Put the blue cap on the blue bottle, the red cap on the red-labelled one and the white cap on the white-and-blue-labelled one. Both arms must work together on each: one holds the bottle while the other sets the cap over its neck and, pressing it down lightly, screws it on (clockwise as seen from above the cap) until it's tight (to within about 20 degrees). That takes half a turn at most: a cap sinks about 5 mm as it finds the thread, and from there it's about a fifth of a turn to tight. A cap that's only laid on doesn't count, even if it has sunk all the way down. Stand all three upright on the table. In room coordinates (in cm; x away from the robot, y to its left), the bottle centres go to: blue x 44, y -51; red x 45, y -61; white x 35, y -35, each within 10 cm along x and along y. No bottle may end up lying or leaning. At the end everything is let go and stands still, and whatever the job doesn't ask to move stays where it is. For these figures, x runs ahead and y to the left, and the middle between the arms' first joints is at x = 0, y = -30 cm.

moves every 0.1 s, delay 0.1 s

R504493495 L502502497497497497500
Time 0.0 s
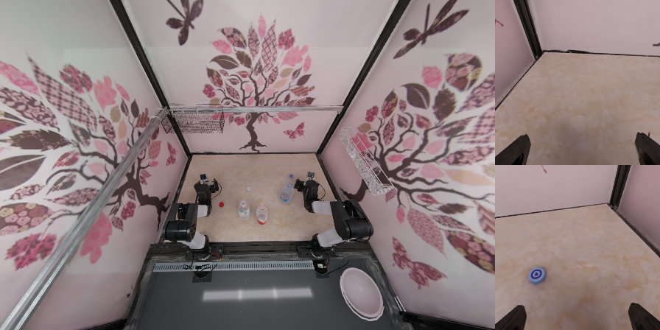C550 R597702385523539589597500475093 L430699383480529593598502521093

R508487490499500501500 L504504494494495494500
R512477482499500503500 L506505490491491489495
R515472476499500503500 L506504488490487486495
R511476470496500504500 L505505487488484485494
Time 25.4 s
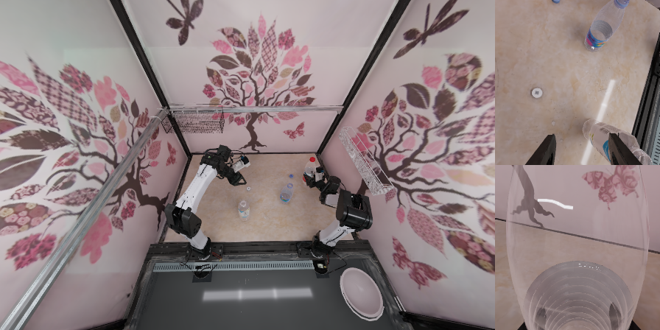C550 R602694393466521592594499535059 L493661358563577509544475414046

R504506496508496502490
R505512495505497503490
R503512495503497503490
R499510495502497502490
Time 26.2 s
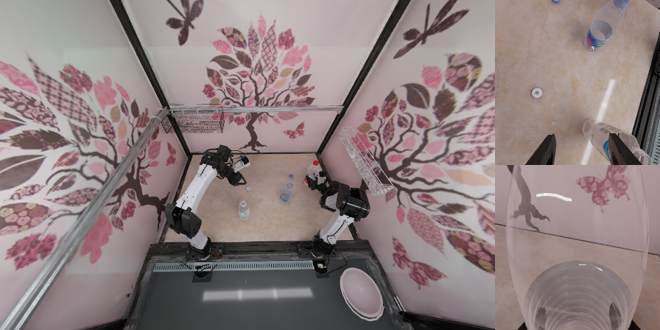C550 R607699393466513593594498535059 L493661358563577509544475414046

R497511496
R496512496
R496514495499498502490
R496512495499498502490
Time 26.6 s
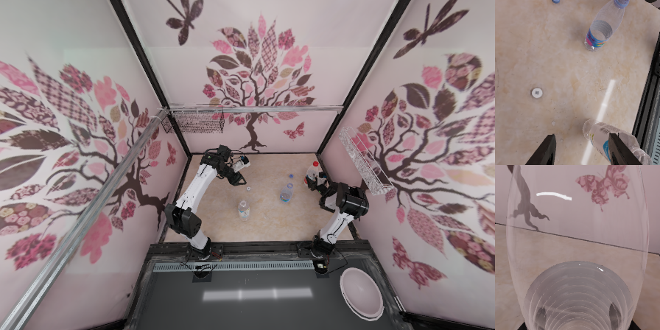C550 R607700393466512593594497535059 L493661358563577509544475414046

R496509495499498502490
R496506496499498502490
R496507496498498502490
R496508495498498502490
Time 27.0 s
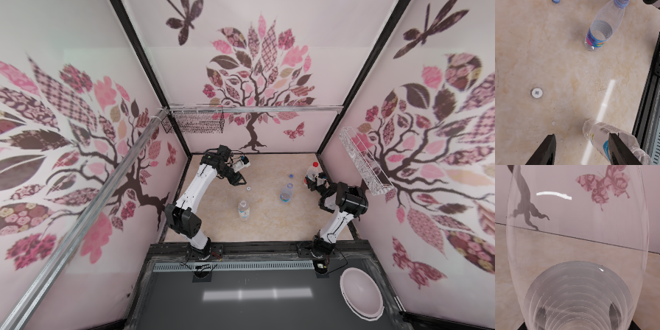C550 R607701393466511593594497535059 L493661358563577509544475414046

R496507496498498502490
R497505497
R498503499
R499503499
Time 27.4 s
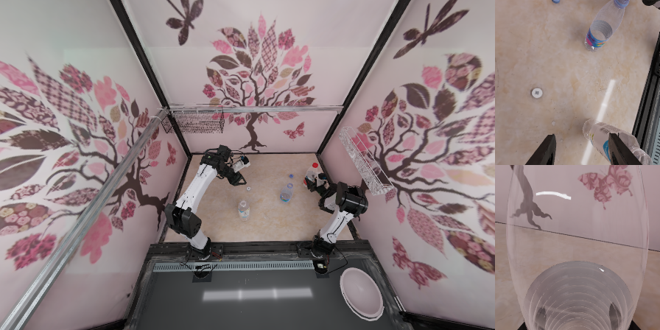C550 R606702392464511593593499536059 L493661358563577509544475414046

R499503499
R499503499
R500503499
R500503499
R500503500
R500503500
R500503500
R500503500
R500502500499500500514 L509502499502499500500
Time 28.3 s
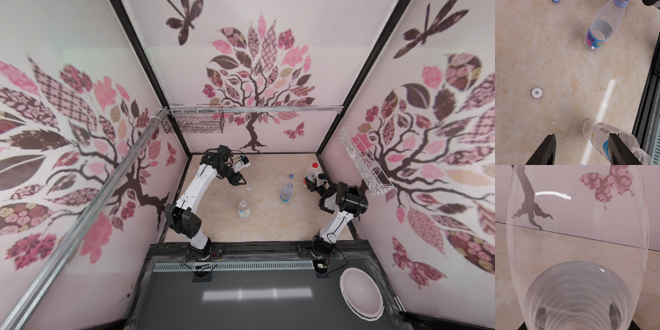C550 R606702392464511593593499537059 L493661358563577509544475414046

R500501500499500500509 L517505497504497500500
R500500500499500500532 L528508496507494499507
R500494501501500499525 L534508501510490498507
R501491500503500498514 L538507507513487497508
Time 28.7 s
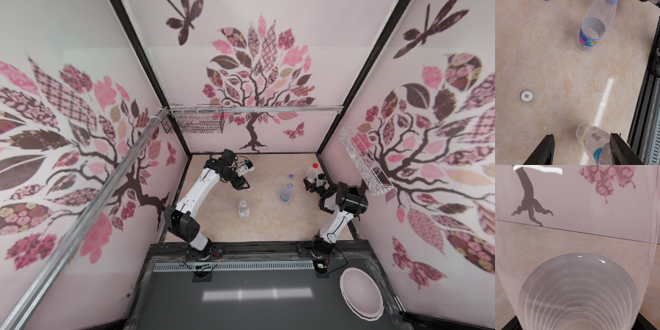C550 R606705392464514592593502537085 L499665352563577509542476413050

R502489499503500498500 L540506512514485497505
R505486492504500498500 L540505515515483496507
R508482487505500497500 L540504516516482495505
R510477481504500496500 L539503516517481494506
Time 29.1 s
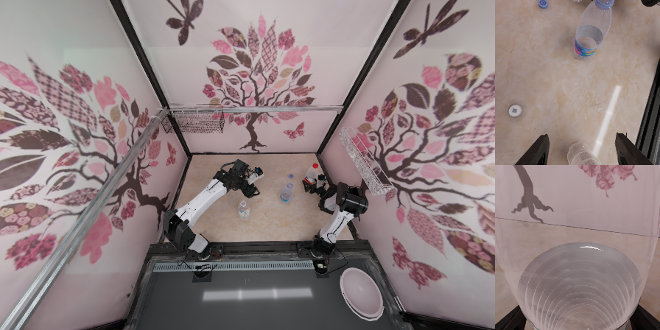C550 R606707390464517592593505536093 L512670348562576518547483413059

R510471480504499494500 L540501516517480493500
R510468475503498493500 L540500516518480491507
R511471469500498492500 L539500516518480490505
R506475464498497491500 L538504515518480489507
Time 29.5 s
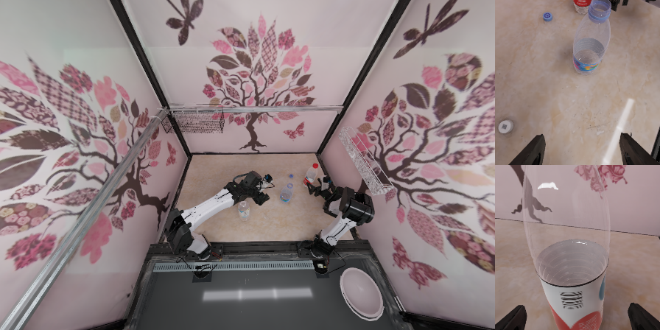C550 R611701382466518592594504534093 L524676345561572533554493416067

R500479463497497489500 L537506514518479488505
R489484464497495487500 L535511512518479487507
R482488465497494485500 L532513511518479485505
R478489470497493484495 L526512510519480483507
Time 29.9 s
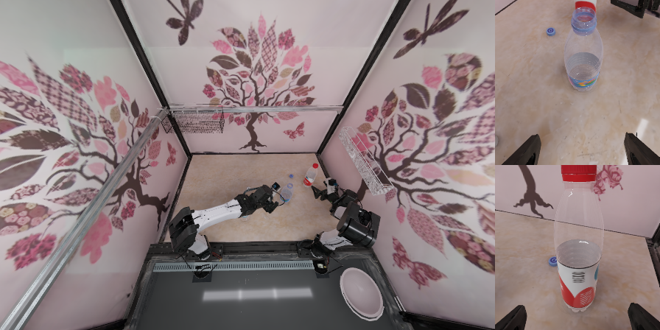C550 R612694371467523592594496535093 L535683341560564548562501421075

R477489474497492483495 L522509510519480481505
R478487481496491483494 L518506509519481480506
R479485486495490483500 L517504509518482479500
R480477493495489483500 L515502510517483479506
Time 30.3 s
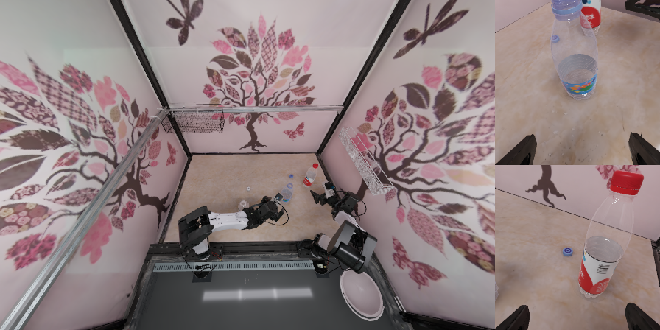C550 R606690363465531588590486541086 L541693338559551562569507428082

R480472496495488482500 L514502511516483478500
R478469498494487482495 L514502515515484478506
R476468498493487481495 L515503518515485478500
R475467501491486480494 L513502520513486479505
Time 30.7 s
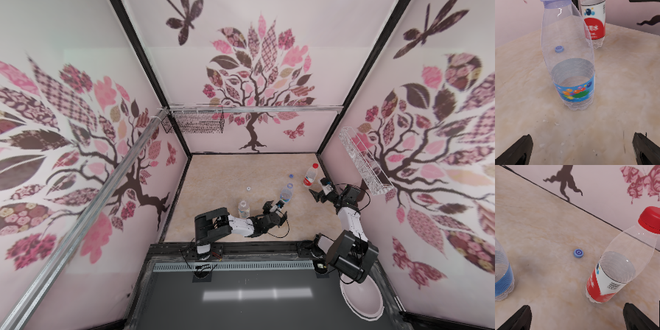C550 R599682363458542581581477554082 L547701337558535573576508435089

R475468502490486479500 L511500520512487481500
R477471508488487478495 L508490515509490484500
R479476511486488477500 L506481512507492486500
R481481517485490477495 L503479509505494489500
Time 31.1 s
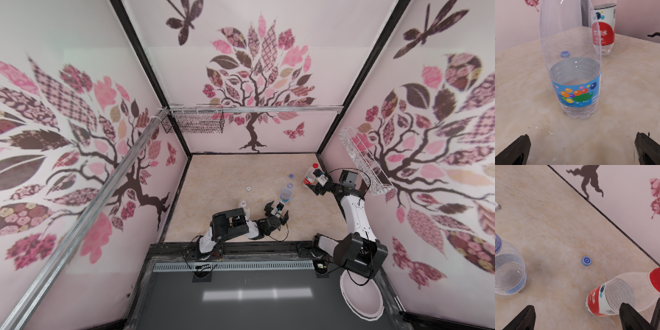C550 R590671367454557569566470569076 L550707341556524579581505441092

R484485522485491477500 L502484508504495491500
R488494525485494479495 L501489507503495493500
R490501527485496479500 L500493505503496495500
R493509527485498481500 L499498504501497498500
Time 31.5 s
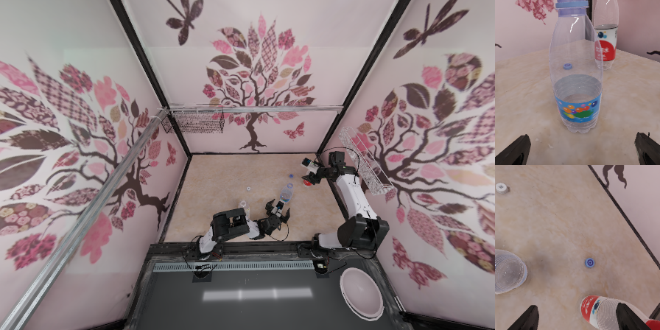C550 R583667377459575552553472580070 L551702342555517582583501444092

R494512528486500482500 L499502502
R496517526487502484495 L500502500
R496519525488503485495 L500502500
R497521524489504486495 L500503500
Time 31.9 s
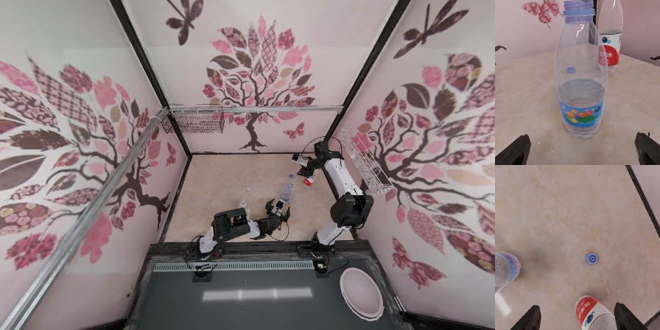C550 R580675387471588537547480586066 L550701343553515583584500446092

R497521525490505487500 L500503499
R499523523491505488500 L500503499
R500524522491506489500 L500502500
R503525520492506491500
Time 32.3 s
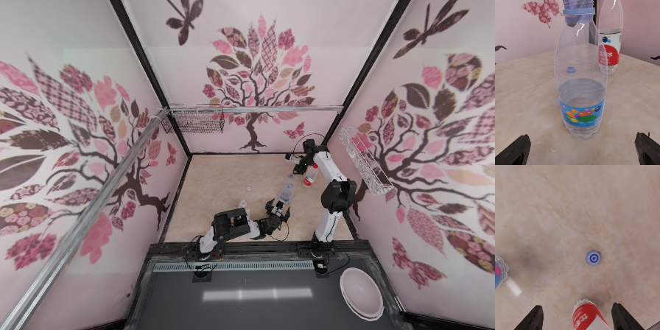C550 R578686396482595524548487587063 L550702343553515583584500446092

R504526520492506492500
R507527517493506494494 L500502499
R509525516493505495494 L500502499
R507514510496504496500
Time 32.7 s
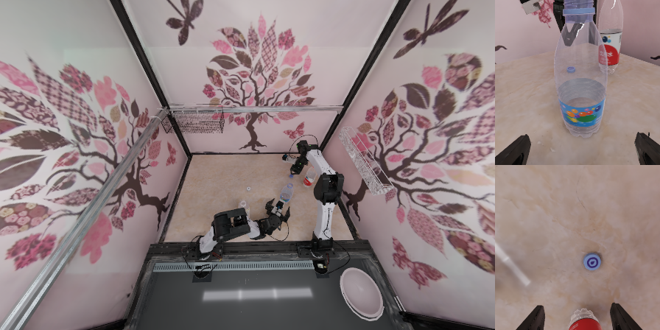C550 R580698402489598514553494584059 L550702343553515583584500446092

R508510510497503497500
R509507507498503497500
R510507509499503497500
R511508507498502497500
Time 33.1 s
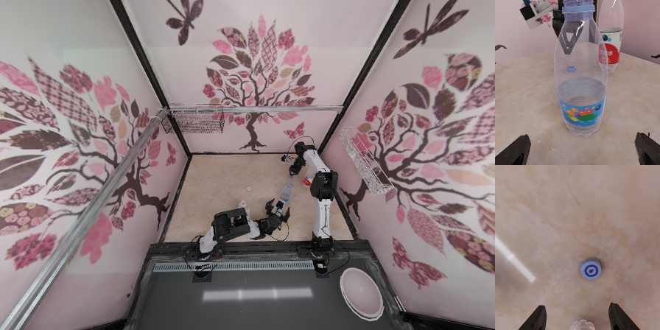C550 R581705405490599509556498583058 L550702343553516583584501446092

R509503506
R508500506500501498500
R507498504
R507499505501501498500
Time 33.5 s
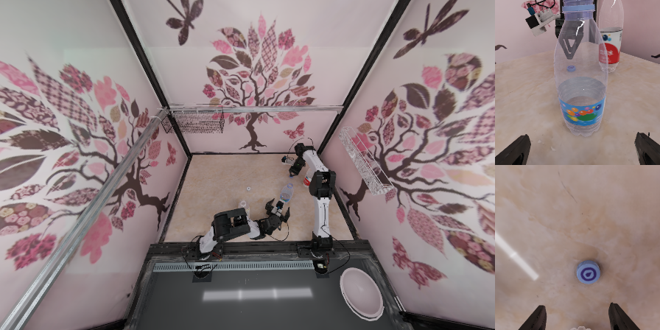C550 R582709406491599506558501582058 L550702343553516583584501446092

R507500505
R507501506500501498500
R507501507
R506498506
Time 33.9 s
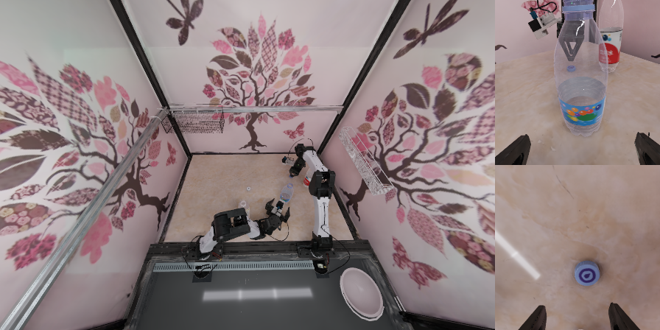C550 R583711406491600504558502581058 L550702343553516583584501446092

R505496503
R504493503
R504493503
R504493503
R504493503
R503493502
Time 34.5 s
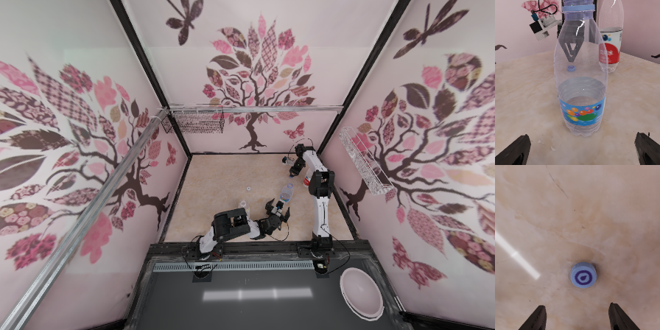C550 R584712407492600504559502581058 L550702343553516583584501446092

R503495501
R502497500
R501497501
R500497501
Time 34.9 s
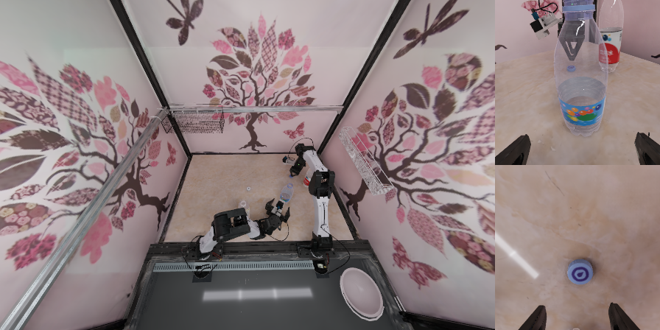C550 R585711407493600504559501581058 L550702343553516583584501446092

R499497501
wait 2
R499506501 L504503506501500499500
R498514503 L508506512502500499500
R498523504 L515509520504500498500
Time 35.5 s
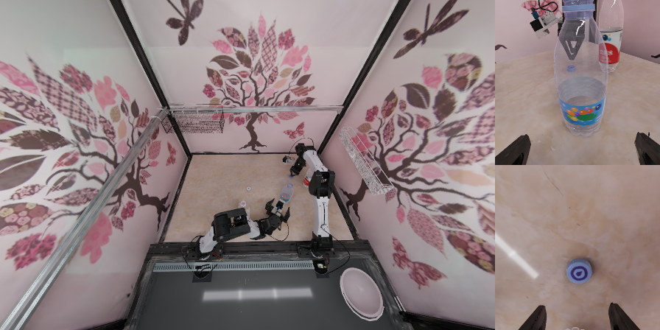C550 R585711407493600505559500581058 L550703343553516583584501446092

R497531504 L519508527505500497500
R497531503 L520503532505500496500
R496529503 L519499529505500496500
R496524503 L517496523504501497500
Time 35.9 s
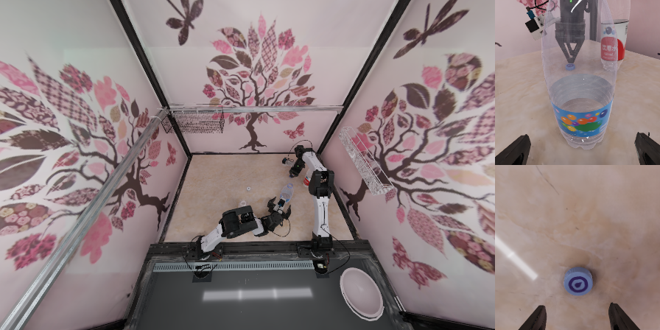C550 R585716408493600505559500581058 L555708350553515584585501447092

R496520502 L515496518503501498500
R496517501 L512497516503501499500
R496516499 L511499515
R496515498 L509501514
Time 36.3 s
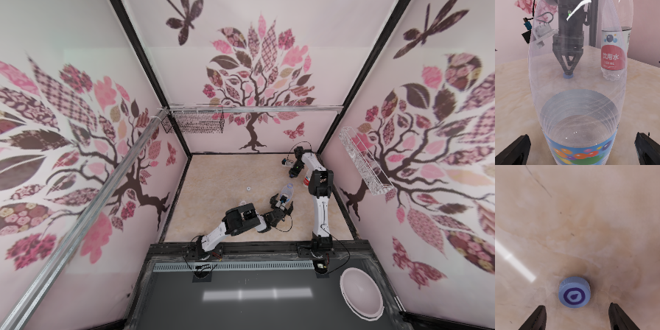C550 R585719409493600506559499581058 L559708355554511584584499446092

R496516497 L507502513
R496515497 L506502512
R496514497 L506502512
R496513497 L506503512
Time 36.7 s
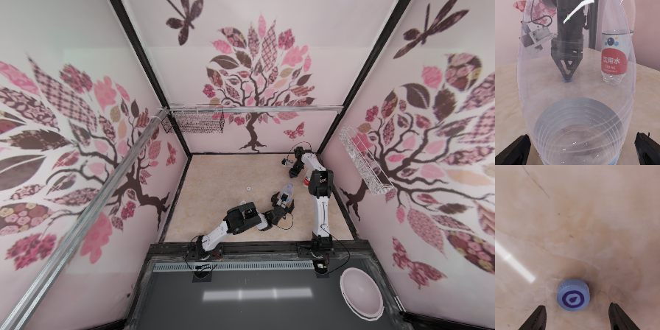C550 R585720409493600506559499581058 L561708358554510584584498446092

R496513497 L505504511
R497511497 L504504508
R498508498 L502504507
R499502499 L502503505
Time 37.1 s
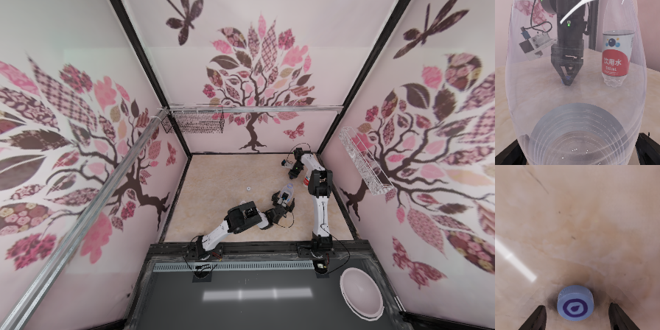C550 R585723409493600505559500581058 L563708360554510584584498446092

R499499500 L501502505
R499499500 L501502506
R499498500 L501502505
R499498500 L501502505
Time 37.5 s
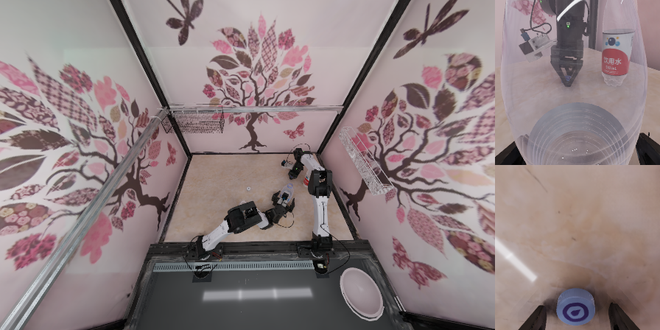C550 R585723409493600504559500581058 L563708360554510584584499446092

L500502503
hold
R499499500
R499499501
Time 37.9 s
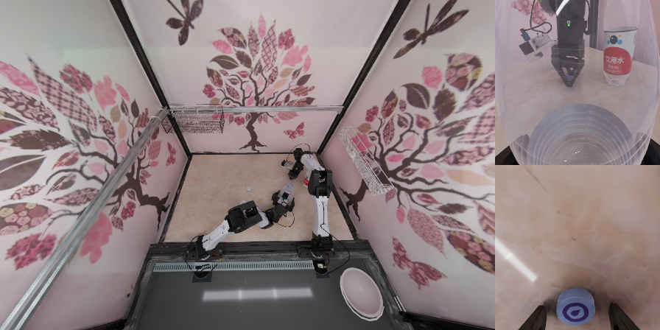C550 R585723409493600504559500581058 L563709361554511584584501446092

R499499501
hold
R497498501
R496498501
R496498502
R498498502
R500498503
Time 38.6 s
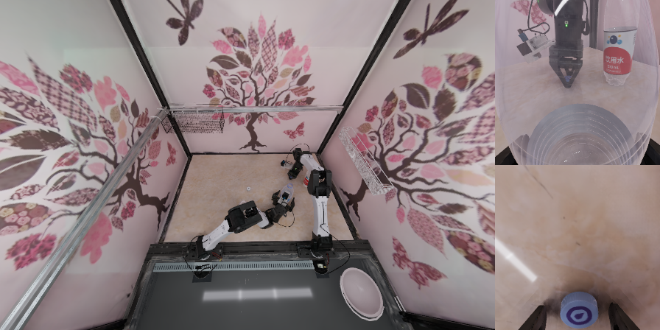C550 R584723408493600504559500581058 L563709361554511584584501446092

R501498503
R501498503
R501498502
R501499502
hold
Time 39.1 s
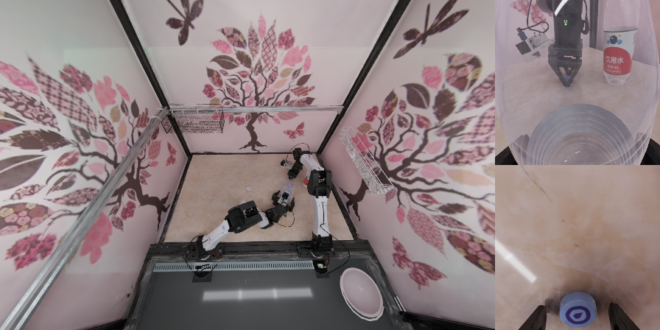C550 R584723409493600505559500581058 L563709361554511584584501446092

hold
hold
R501502498
R500502498
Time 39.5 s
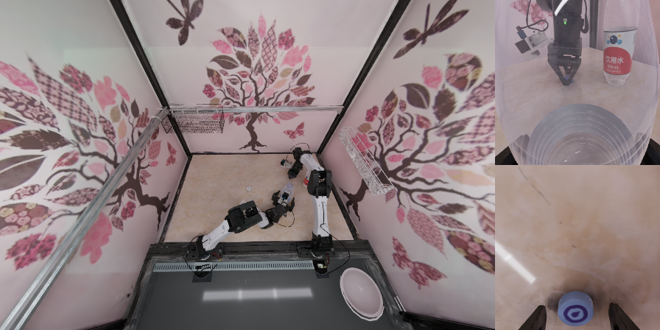C550 R584722410493600506559499581058 L563709361554511584584501446092

R500502498
R500501498
R500501498499501500492 L500500500500500500492
R500502498499501500492 L500500500500500500492
R500502498499501500484 L500500500500500500484
R500501499499500500484 L500500500500500500484
R500501499499500500484 L500500500500500500484
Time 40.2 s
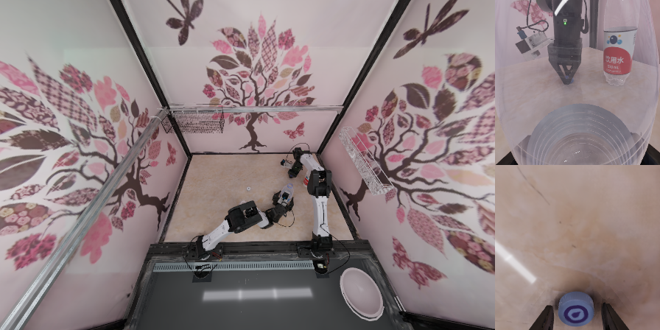C550 R584722409493600506560500580041 L563709361554511584584501446077

R500501499500500500484 L500500500500500500484
R500499501501500500484 L500500500500500500484
R500498501501500500484 L500500500500500500484
R500498501501500500492 L500500500500500500484
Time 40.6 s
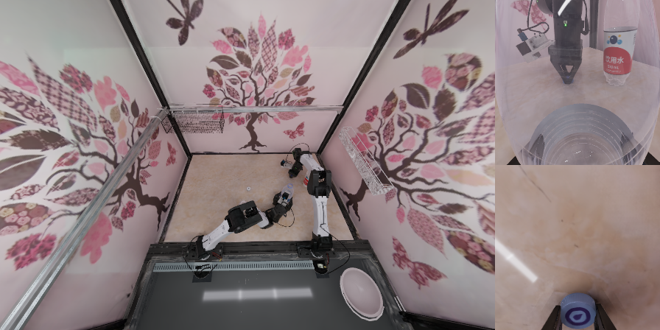C550 R584723409493600504560500580030 L563709361554511584584501446067

R500498501501500500492 L500500500500500500492
R500499501501500500492 L500500500500500500492
L500491500500500500492
L500482500
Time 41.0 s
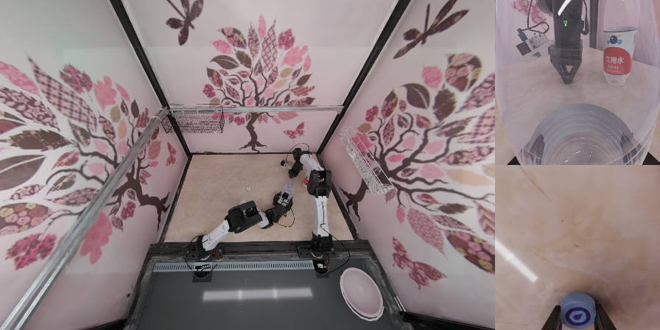C550 R584723409493600504560500580030 L563709361554511584584501446067

R500490499 L500471500498500502490
R501482498 L499460500497500504490
R497471499501497500490 L496450501495500507490
R492460501502494500490 L493446501494499508490
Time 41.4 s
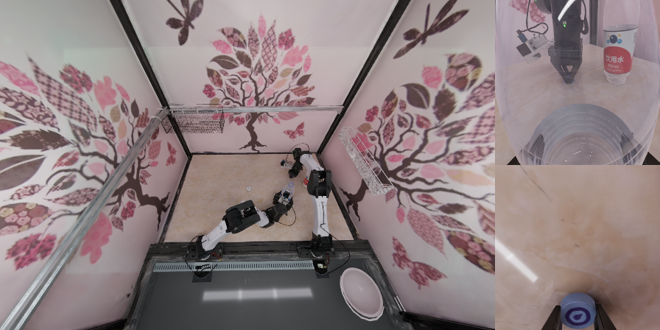C550 R584723408493600504560501580030 L563705361553515583584504446067

R485451503505488501490 L488449501493500510490
R478451500506483501490 L483456500491501513490
R475452491506478502490 L475464501490504515490
R475447487508476504490 L471466503490505515490
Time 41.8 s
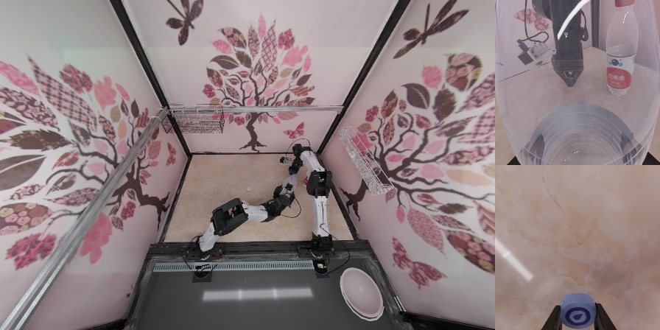C550 R581714410493600506553498585030 L560689362552524582583508445067

R479439485512475506490 L467468504491508513490
R483439483514474507490 L466468504492510512490
R484443483515473508490 L465472504494513510490
R483448485515473508490 L464473504495515508490
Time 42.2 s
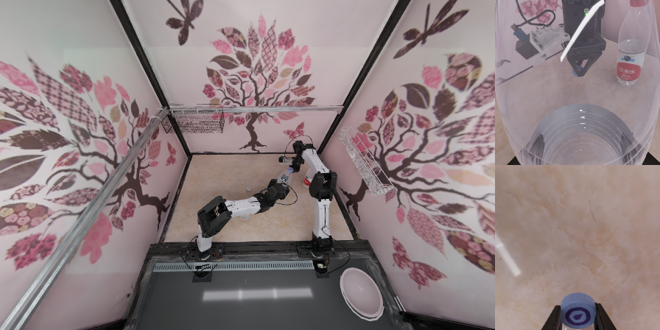C550 R576699404487599511533494594030 L550680367552538577579512440067

R482451486516473509490 L464477504498517506490
R483451485517473509490 L463482503499519505490
R483451483517474509490 L463490502501520504490
R483448483518474509490 L465495502502522502490
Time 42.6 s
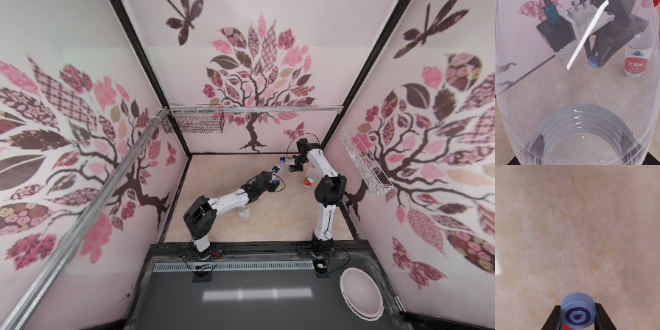C550 R572687398477596518511484598030 L537674373558543569572513432067

R483449483519474510490 L469500504504523501490
R483451482519474510490 L473501507507524499490
R486456484517477509490 L483503510510524498490
R489460486515480508490 L491505513512524496490
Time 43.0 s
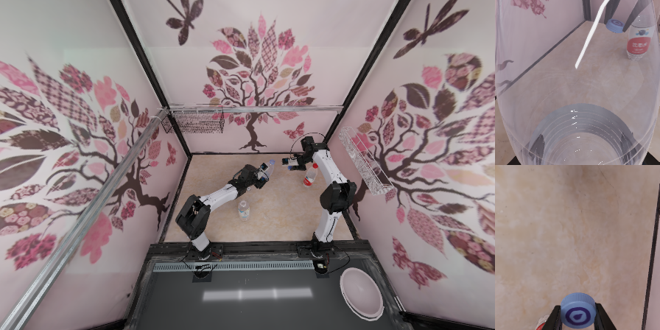C550 R567675392464590525490470595030 L523677379567545559560514421067

R492471492511486506490 L503513516513523496490
R495481494507491504490 L509522517513521497490
R497487496505494503490 L515523516514518497490
R498489496504496502490 L519516517517516496490
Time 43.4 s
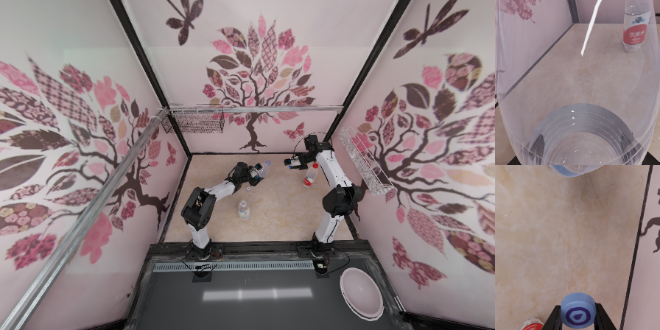C550 R565669390457586528480461590030 L520687387576542549546518413067

R499489497503497502490 L525507520519513495490
R499487498503498502490 L528502522520511494490
R500488498503499502490 L532499522519508495490
R500489499503499502490 L535499520517506497490
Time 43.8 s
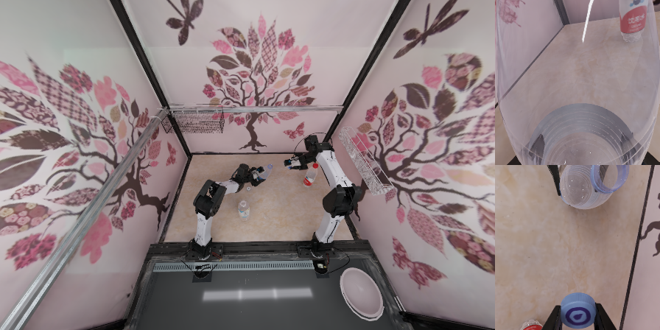C550 R565669389456586527479461590030 L526699394582537545537526411067

R500491500 L539498518516503498490
R500495501 L541497514514502499490
L530495510511500499490
R500502501 L525495509509499500490
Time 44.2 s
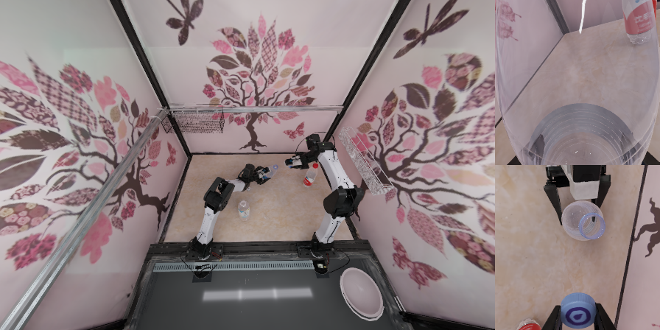C550 R565666389454584529478458588030 L537703399584531545534535412067

R500503501 L521494509509498500490
R500503501 L521495510508497500490
R500503501 L519497508507497501490
R500503501 L515497503505498501490
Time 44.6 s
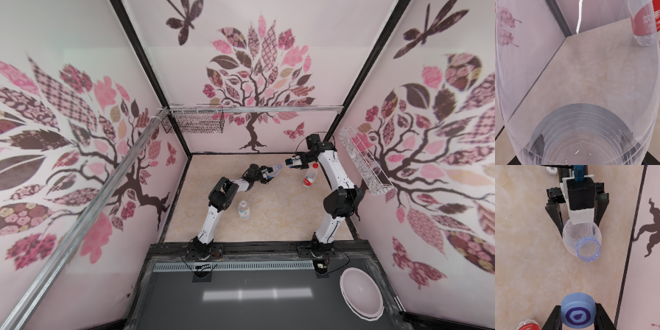C550 R565666389454584529478458588030 L543704403583530547535539415067

R500503501 L513496503505499500490
R500503501 L511496503504499500490
R500503501 L512498503504499501490
R500503501 L511499502504499501490
